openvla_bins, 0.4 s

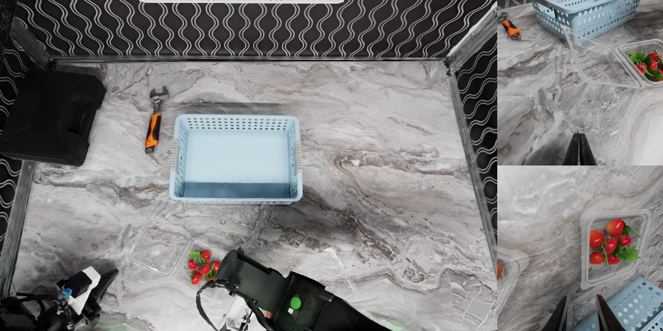R -19 225 659, -38 12 92, -81 -51 -28, 28. L -293 235 682, 57 -47 67, 75 63 -19, 0. Camera 772, 2 -32 -95

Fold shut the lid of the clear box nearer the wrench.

118 131 151 128 128 128 73 132 124 138 128 128 128 0
